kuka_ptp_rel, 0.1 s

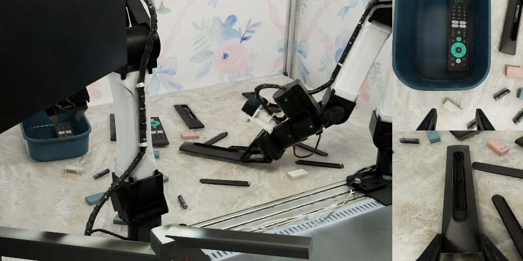R joints 53 84 15 32 11 8, 220 -65 23, 61 50 -61, 64 -77 1, 43. L joints 9 94 71 -40 12 10, 398 324 125, 46 -16 -87, -12 -99 11, 40. Camera -829 658 639, 80 -44 -40, -48 -88 1

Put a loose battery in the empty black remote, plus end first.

R: PTP_REL {A1 -0.03, A2 0.33, A3 -0.05, A4 -0.16, A5 -0.05, A6 0.22}
R: GRIP(31.9)
L: PTP_REL {A1 -0.83, A2 -1.61, A3 -0.79, A4 -2.70, A5 -0.70, A6 -0.44}
L: GRIP(35.3)
